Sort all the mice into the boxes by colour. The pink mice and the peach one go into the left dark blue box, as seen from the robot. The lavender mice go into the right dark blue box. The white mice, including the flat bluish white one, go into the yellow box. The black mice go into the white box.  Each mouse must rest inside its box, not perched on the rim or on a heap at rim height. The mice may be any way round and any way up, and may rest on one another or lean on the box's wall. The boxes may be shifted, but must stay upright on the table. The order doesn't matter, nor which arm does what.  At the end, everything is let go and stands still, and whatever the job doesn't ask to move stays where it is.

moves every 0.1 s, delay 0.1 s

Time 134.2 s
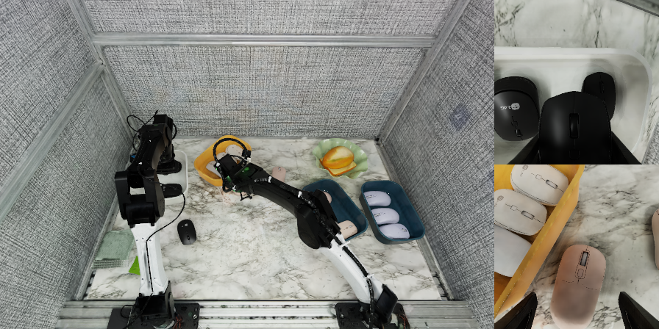C551 R501708402501577564598511486079 L420703409478595523484473595059

R498513504500499503500
R497513504500499503500
R499518502
R501523501
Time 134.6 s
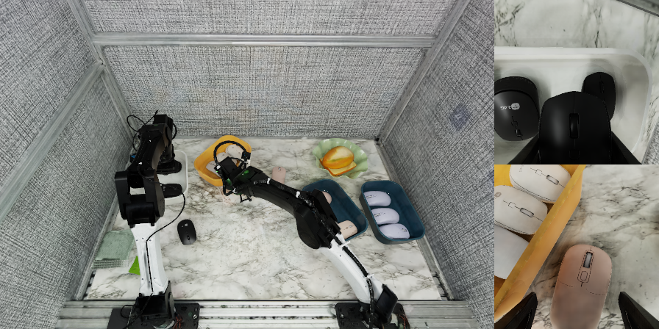C551 R500710402500576566598512486079 L420703409478595523484473595059

R502522500 L503514503
R501518500 L505528506
R501514500 L505541505
R502513500 L502549504
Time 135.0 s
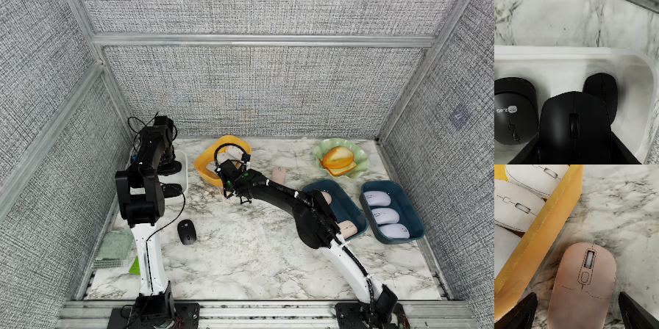C551 R500713403499575566598513486079 L420706409478595523484473595059

R502513499497499501500 L502539504
R503513499497499500500 L502523506
R503511499497499500500 L502509508
R502506500 L502504506
